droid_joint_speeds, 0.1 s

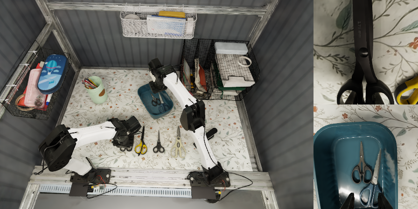R joints 31 142 146 -74 2 5, 474 -24 129, 29 15 -94, 44 -90 0, 31. L joints -47 85 46 -48 -4 -47, 163 138 28, 6 1 -100, -1 -100 -1, 19. Camera -154 -40 963, 53 2 -85, 3 -100 0

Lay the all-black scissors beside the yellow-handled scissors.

[-0.01, -0.05, -0.10, 0.05, -0.03, -0.01, 0.66, 0.00, -0.02, -0.03, 0.03, 0.00, 0.00, 0.64]
